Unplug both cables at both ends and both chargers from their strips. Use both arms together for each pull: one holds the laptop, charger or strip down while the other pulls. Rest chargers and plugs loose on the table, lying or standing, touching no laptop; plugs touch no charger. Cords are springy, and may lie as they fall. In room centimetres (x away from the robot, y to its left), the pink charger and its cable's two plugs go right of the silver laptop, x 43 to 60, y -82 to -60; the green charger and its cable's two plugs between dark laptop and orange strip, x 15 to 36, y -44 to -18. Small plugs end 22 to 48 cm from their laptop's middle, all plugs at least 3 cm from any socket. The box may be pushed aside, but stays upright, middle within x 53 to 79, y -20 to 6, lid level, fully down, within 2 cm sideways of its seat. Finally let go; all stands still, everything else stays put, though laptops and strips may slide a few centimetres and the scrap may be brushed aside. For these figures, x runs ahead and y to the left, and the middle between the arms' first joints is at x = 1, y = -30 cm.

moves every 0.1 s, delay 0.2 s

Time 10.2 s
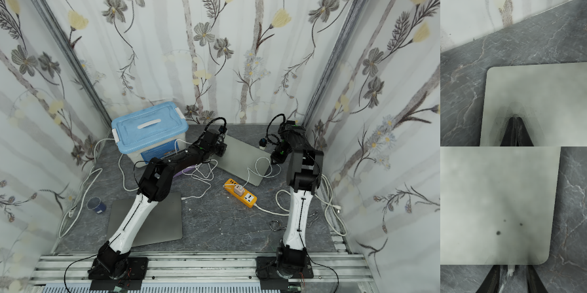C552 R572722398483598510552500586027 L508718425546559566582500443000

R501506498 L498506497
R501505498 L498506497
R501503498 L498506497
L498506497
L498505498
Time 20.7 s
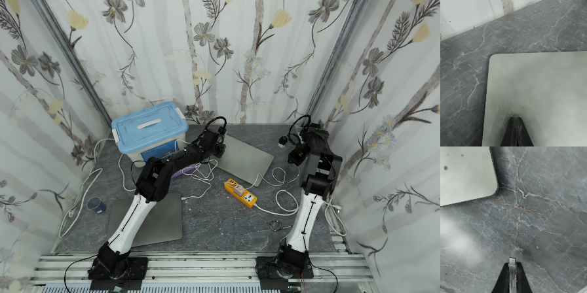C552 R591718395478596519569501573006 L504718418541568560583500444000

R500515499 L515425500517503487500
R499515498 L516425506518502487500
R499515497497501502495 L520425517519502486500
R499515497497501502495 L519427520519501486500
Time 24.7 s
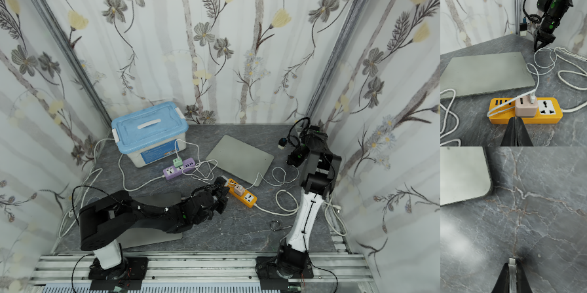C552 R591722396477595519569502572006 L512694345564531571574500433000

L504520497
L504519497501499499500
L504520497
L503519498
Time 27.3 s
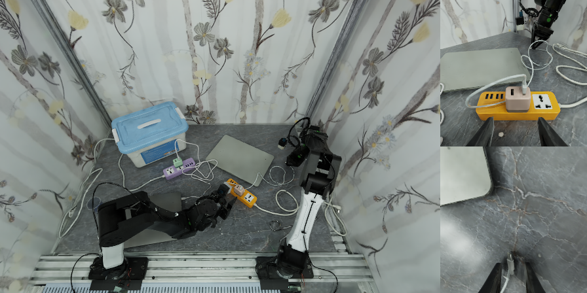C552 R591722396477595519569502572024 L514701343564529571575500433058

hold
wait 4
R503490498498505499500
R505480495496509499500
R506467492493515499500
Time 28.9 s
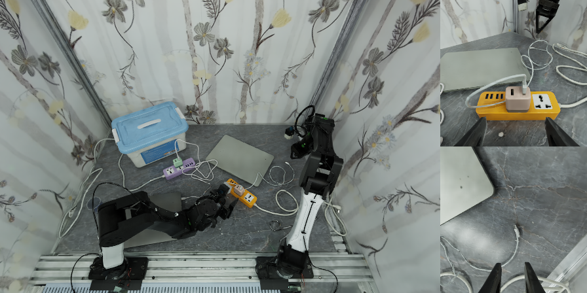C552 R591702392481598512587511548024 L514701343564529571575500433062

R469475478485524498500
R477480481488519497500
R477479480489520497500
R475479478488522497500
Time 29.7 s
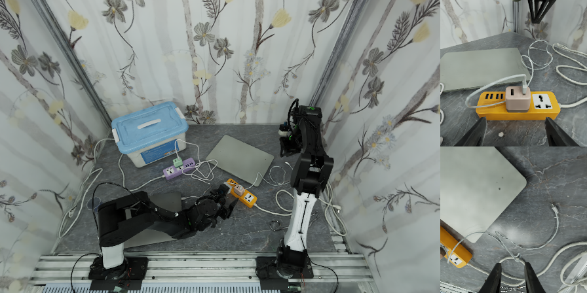C552 R573691386483599499598517513024 L514701343564529571575500433062

R474492474489520497500 L505506503
R471497474488522498500 L510513507
R466503468485525499500 L515516511501499500500
R463505466483526499500 L519511514
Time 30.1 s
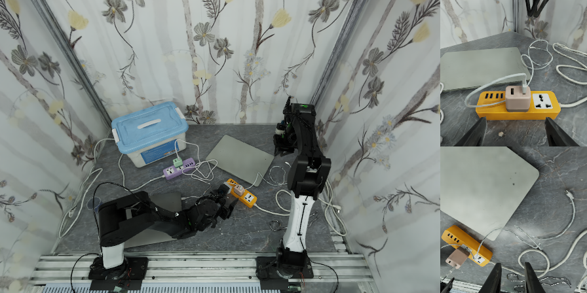C552 R563687381483598496598516493024 L515706343563532571575501433062

R463507467483526499500 L519501516502499496500
R464510469482527499500 L517496516502499496500
R466515468480526499500 L515496516502499496500
R468517469480525498500 L513498517502499497500
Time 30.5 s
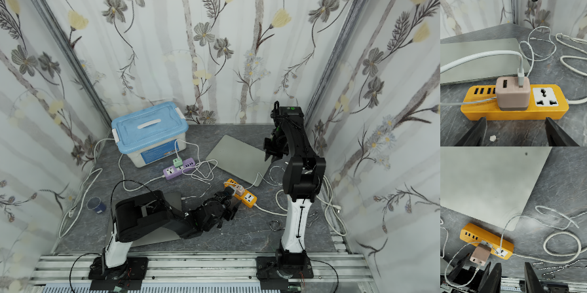C552 R552688374482598488595514472024 L520711345563532571575501434062

R479512476485519498500 L509498514
R481511478487517498500 L508498513
R483510480490516498500 L509496511
R483511480490514498500 L510495512
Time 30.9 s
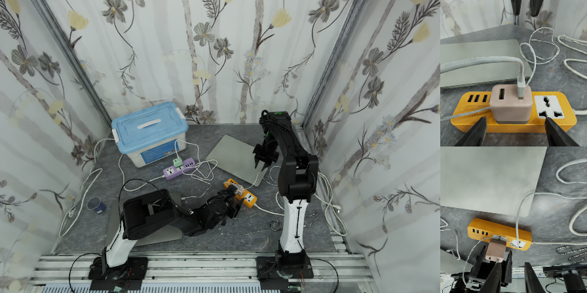C552 R543693368479595477588509453024 L522713348562531572576501435062

R483509485493512498500 L509496511
R488507492496509498500 L506496509
R491506493497508498500 L505495507
R493506493497507498500 L504494506
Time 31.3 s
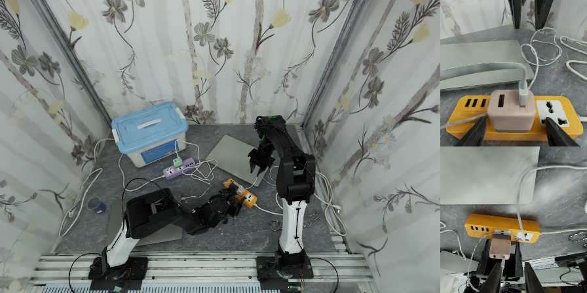C552 R538695363476593472582503443024 L523713350562531573576501435062

R492506492497507499500 L505493506
R492507492497506499500 L505493506
R492507492497505499500 L505493506
R492506492497505498500 L504494505
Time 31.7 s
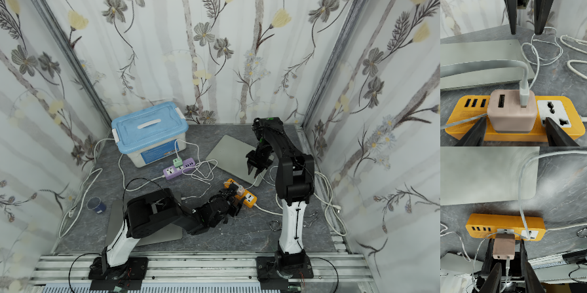C552 R536696362475592471578502438024 L524713350562531572576500435062

R494505493497504498500 L502497503
R496504494498503498500
R499503495499502498500
R500503495
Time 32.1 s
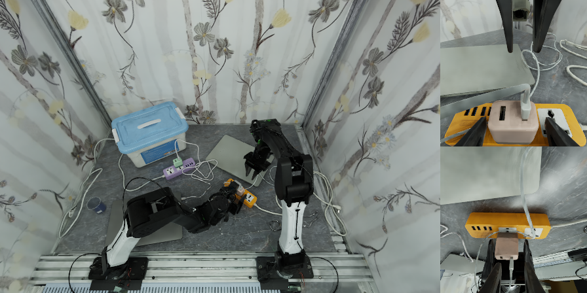C552 R534697361474592470576501435024 L524712352563529572576500435062

R500503495
R500503495
R500503496
R501502498
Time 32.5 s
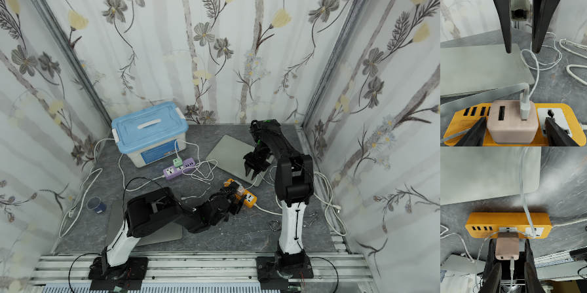C552 R533698361474592470576500434024 L525712352563529572576500434062

hold
R502501500
hold
hold
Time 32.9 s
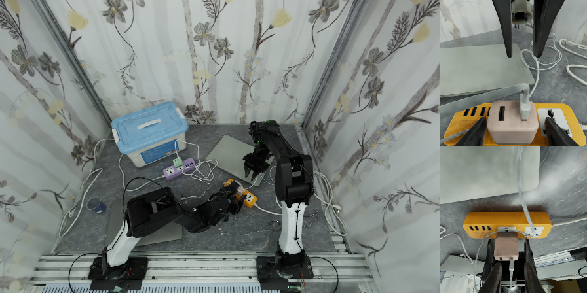C552 R533698360474592470575500434024 L525712352563529572576500434062

L499500500500500500460
L498500501500500500460
R494504494497500502500 L498500501500500500460
R487508488495499504500 L499500500500500500460
R487507488496499504500 L498500500500500500460
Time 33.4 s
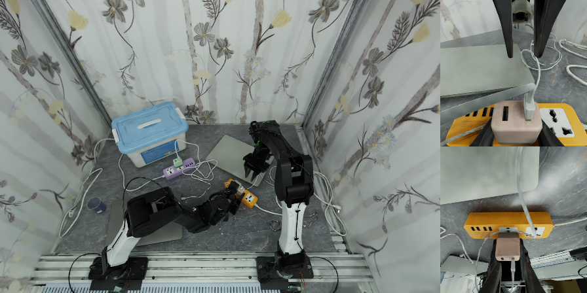C552 R533698360474592469575499434024 L525712352563529572575500434042

R484506489496500505500 L498503500499500501460
R484504491497501506500 L497504500
R486502493498501505500 L497505499
R487502492498501505500 L497507499499500502490
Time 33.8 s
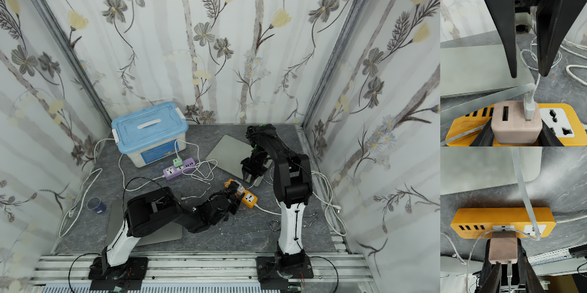C552 R530701356474590464577497436024 L525712352563529572575500434041

R487501493499501504500 L496508499499500503490
R488501493500501503500 L496509499499500503490
R488501494500501503500 L496509499499500503490
R489501495500502503500 L496509499499500503490
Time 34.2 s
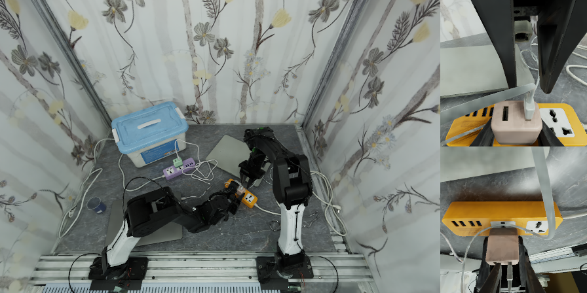C552 R528702353473589463577497436024 L525712352563529572575500434041

R490501495500502503500 L496509499499500503490
R491501496499502503500 L496509499499500503490
R492500498499501503500 L496509498499500503490
R493499499500501503500 L496509498499500503490
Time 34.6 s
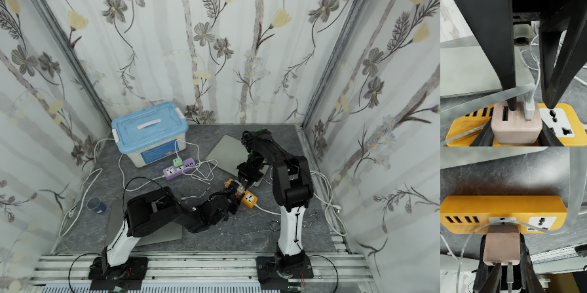C552 R526703351473589464577497436024 L525712352563529572575500434041

R495499499 L496508498499500503490
R495499499 L497508498498500503490
R495499500 L497508498498500503490
R495499500 L497508498498500503490
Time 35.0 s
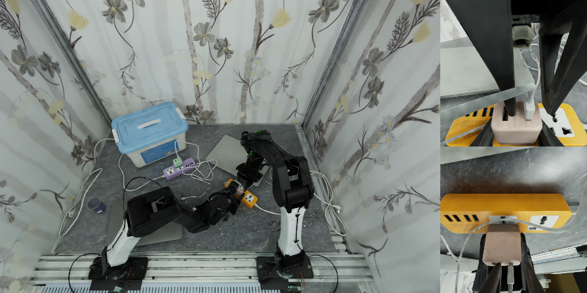C552 R525703351472589464577498436024 L525712352563529572575500434041

R496499500 L497508499498500503490
R497500500 L497508499498500503490
L497508499499500503490
L497507499499500503490
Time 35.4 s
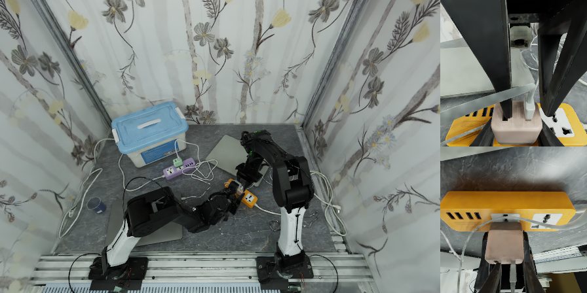C552 R524703350470588464576499435024 L525712352563529572575500434041

L497507499
L498506499
L498506499
L498506499
L498505499
R501501500499500500476 L497510498498500504490
R501500500499500500476 L495516497497500505490
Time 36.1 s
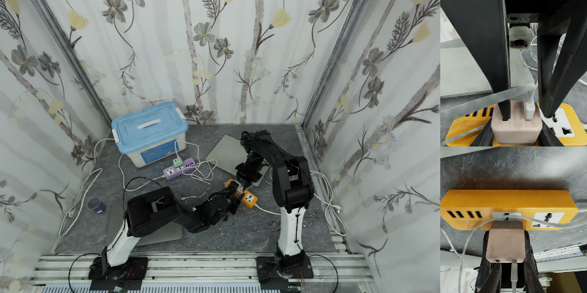C552 R524703350470588464576500435024 L524712352563529572575500434041

R501500500499500500492 L494521496496500507490
L493525496496500509490
R500499500499502499500 L493525496496500509490
R500497501498504498500 L493525496496500509490
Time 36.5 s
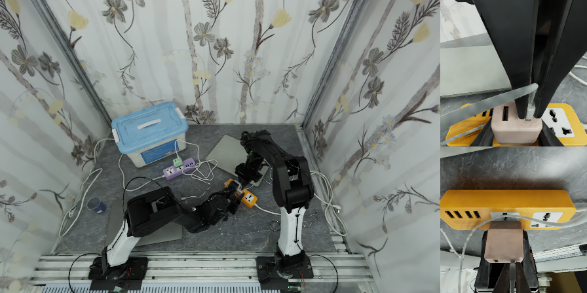C552 R524703350470588464576499435005 L524712352563529572575500434041

R501495501500502498496 L493525495496500509490
R501494501502499499496 L493525495496501509490
R501492501502496501496 L493525495496501509490
R501490501502494502496 L493525495496501509490
R501488501500497502496 L493525496496500509490
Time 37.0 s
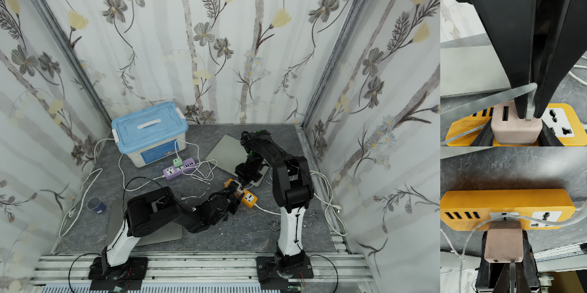C552 R524703350470588464575498434005 L524712352563529572575500434041

R502487501498500502496 L493525496496500509490
R502485501498503500496 L493525495496500509490
R501483500499505498496 L494525494496501509490
R502481500502502498496 L494525494496501509490
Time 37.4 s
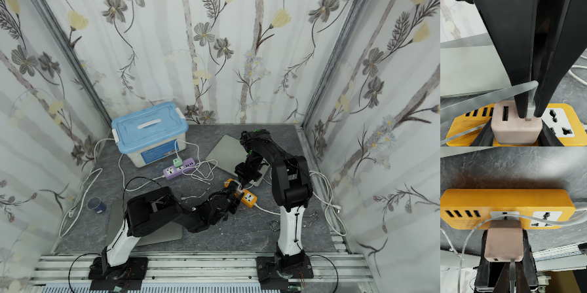C552 R524702351470588462577498436005 L524712353563529572576500434041

R503479500504500498496 L494525493496501509490
R503476500503499500496 L494525493496501509490
R504474500501499501496 L495525493496501509490
R504474499 L495525492496501509490
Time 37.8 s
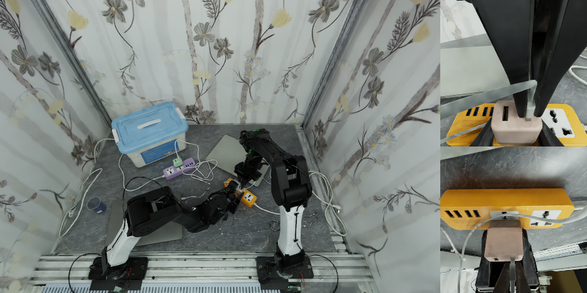C552 R524702351471588463576498435005 L524711353562528573576500435041

R505480499 L495525492496502509490
R505490495 L495525492496502509490
R505492494 L495525492496501509490
R504493496 L496525492496502509490
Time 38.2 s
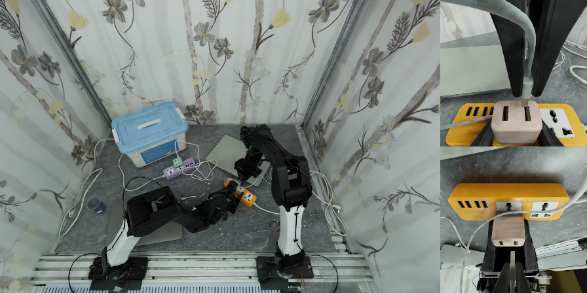C552 R524697352471588463576498435005 L524712353562529573576500435041

R504493497 L495525492496502509490
R503493497 L495525492496501509490
R502494498 L496525492496502509490
R501496499 L495525492496502509490
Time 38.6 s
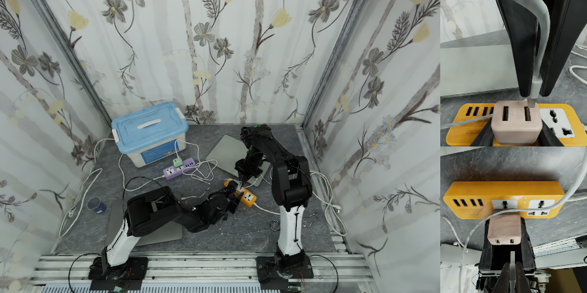C552 R524697352471588463576498435005 L524712353562529573576500435041

L495525493496501509490
L495525492496502509490
L496525492496502509490
R508493510504499498496 L496521493496501507490
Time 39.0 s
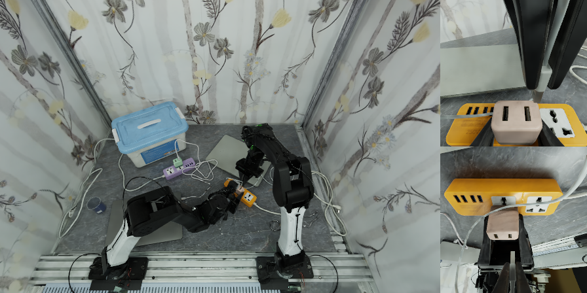C552 R525695351470588463577499436005 L524712353562529573576500435041

R517485520508498495496 L497517495497501506490
R517485520508498495496 L497517495497501506490
R524490522509497492496 L498514496498501505490
R529495520508496490496 L498511497498501504490
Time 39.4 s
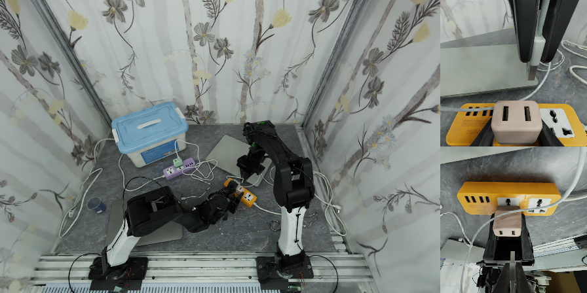C552 R527690357471591472577505436005 L524712353562529573576500435041

R532495522508496489496 L499509497498501503490
R537500526510496488496 L499506498499500502490
R540506526509496487496 L500503499
R541511527509495487496 L500501500500500500490
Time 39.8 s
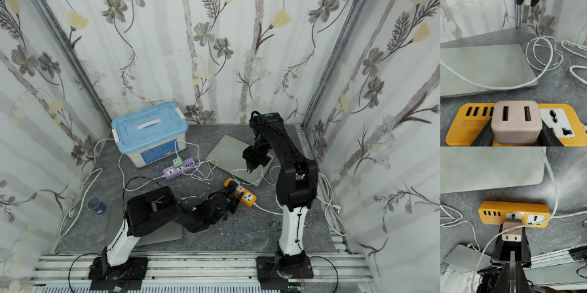C552 R535685364476596483578508438005 L524712353562529573576500435041

R541511532512495487496
R541511538514494487496
R541512542515494487496
R532510537513495490496
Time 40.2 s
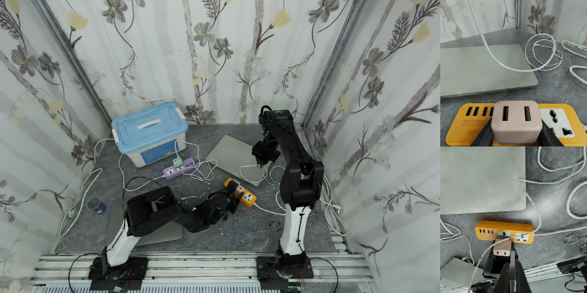C552 R546685369486599490580506441005 L524712353562528573576500435041

R532512538513495490496
R533514540514495489496
R538515544516495488496
R532515538513497490496
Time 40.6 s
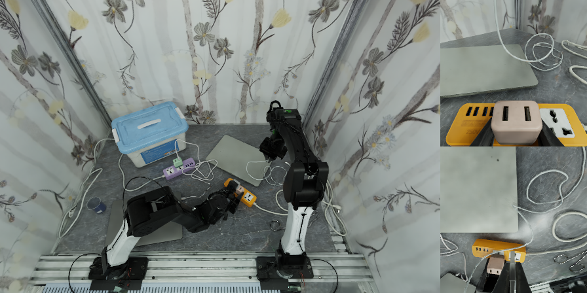C552 R556685376493600502583507445005 L524712353562528573576500435041

R533518537512497489496
R534520539513496489496
R538522543515496488496
R532520537513497490496
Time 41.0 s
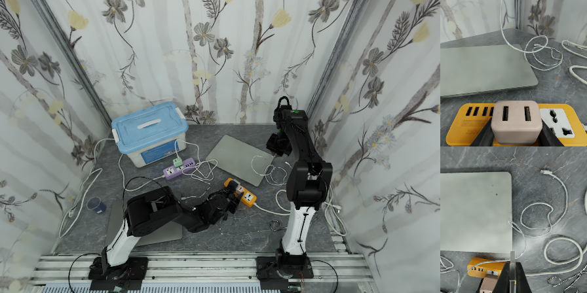C552 R565686384500599513585507448005 L524712353562528573576500435041

R532519539514497489496
R533520542516496488496
R537522545517496488496
R531517538515498489496
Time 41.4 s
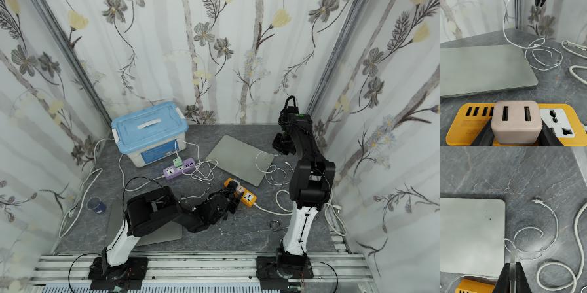C552 R573691391506597523587507452005 L524712353562528573576500435041

R532516541516498489496
R532520543517497489496
R536524546518497488496
R532521539515498489496
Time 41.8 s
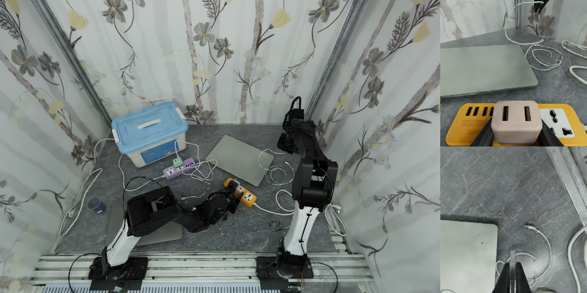C552 R581694398511593535589506455005 L524712353562528573576500435041

R533522541516498489496
R533522543517497489496
R537524546518497488496
R531521539515498490496
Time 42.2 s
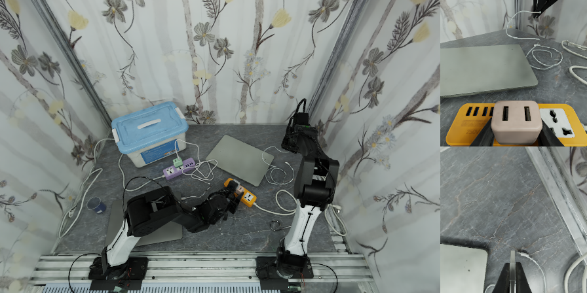C552 R591700406517586547591504459005 L524712353562528573576500435041

R530521539517498489496
R529519540520497489496
R527518538519497489496
R525520533516498491496
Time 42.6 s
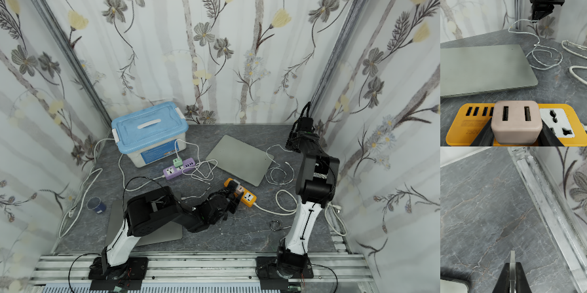C552 R598705412521580556592502462005 L524712353562528573576500435041

R520518530514498493496
R514518526512499494496
R510520522509499496496
R507522517507500497496
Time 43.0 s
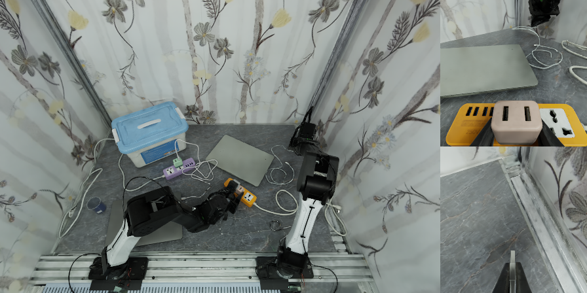C552 R605711418525573563593500463005 L524712353562528573576500435041

R506518514506500498496
R506516512506500498496
R505515510506500498496
R504517510505501498496
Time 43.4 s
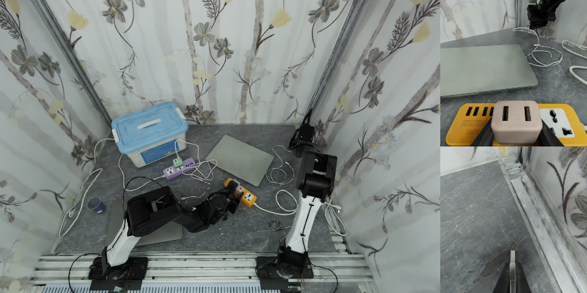C552 R606714420525572564593499464005 L524712353562528573576500435041

R503520509504501499496
R503522508504501499496
R503520508504501499496
R503516508505501499496
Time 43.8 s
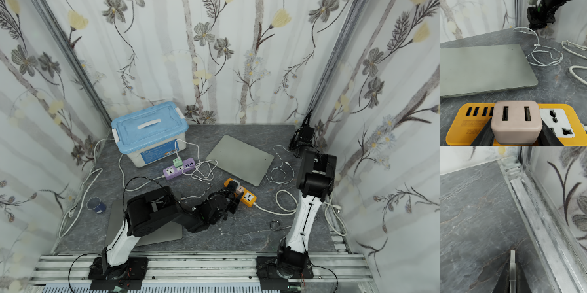C552 R606717420525572565593499464005 L524712353562528573576500435041

R503513508505501499496
R503512507505501499496
R503511507504501499496
R503512507504501499496
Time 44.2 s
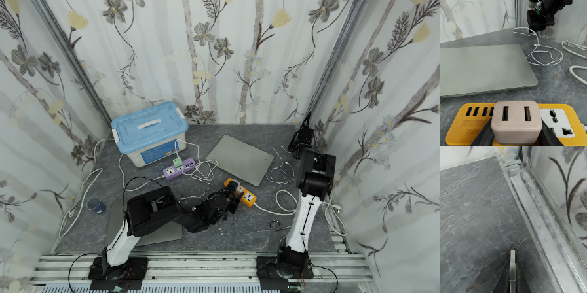C552 R606718420526571565593499464005 L524712353562528573576500435041

R503509506504501499496
R502504506504501499496
R502497506504500499496
R502497504
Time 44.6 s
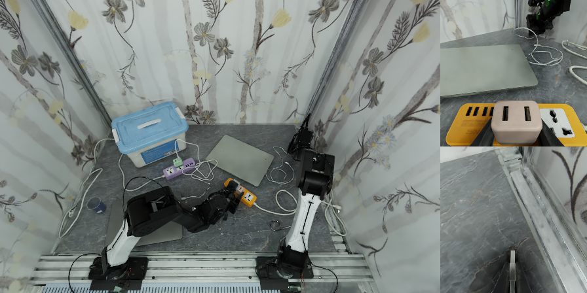C552 R606721421526570566593499464005 L524712353562528573576500435041

R501497502
R501498501
hold
hold
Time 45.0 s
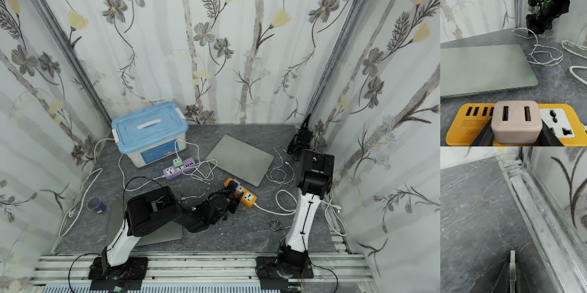C552 R607721422526569568593500464005 L524712353562528573576500435041

hold
hold
R499500500500500500520 L500501500500500501540
R499500500500500500519 L500501500500500501540
R499500500500500500515 L501499500500500500537
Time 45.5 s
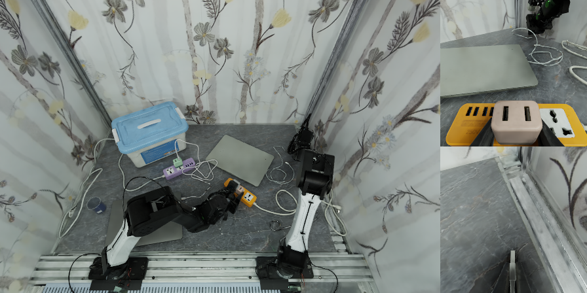C552 R607721422527569568593500464009 L523712353562529573576500435046

L505493498501502498506
L505493498
L505493498
L505493498
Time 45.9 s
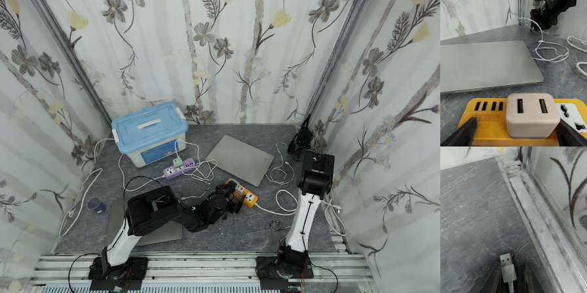C552 R607721422527569568593500464024 L522714354560530574577501437083

L505494498
L505495498
L504495498
R498486496496501502500 L504495498
R496472492492502505500 L504496499
R493458487489503507500 L503497498498501501500
R491443486489504507500 L502499498495500503500
R489436482489504507500 L500500498494500504500
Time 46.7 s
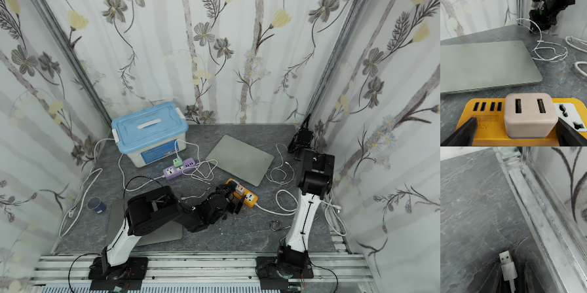C552 R606721420525574562593501462024 L522714354561530573576501435083

R482440476487504508500 L498502498494499504500
R474449470484504509500 L497504498494499504500
R471463468483503509500 L497505498495499503500
R465470465483503509500 L496507497495499503500
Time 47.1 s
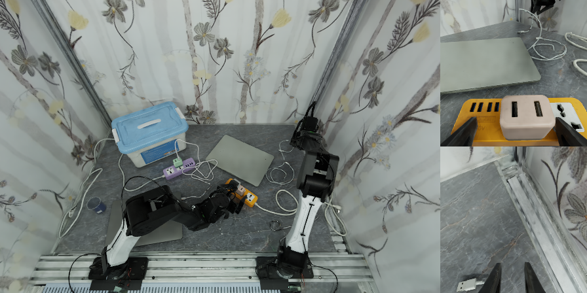C552 R603704417521583553591504458024 L523714354561535572576501435083

R462473462483503508500 L496509497496499504500
R460472461483504508500 L495511497496500504500
R459467462485504507500 L495511497496500504500
R460465462486505507500 L495511497497500504500
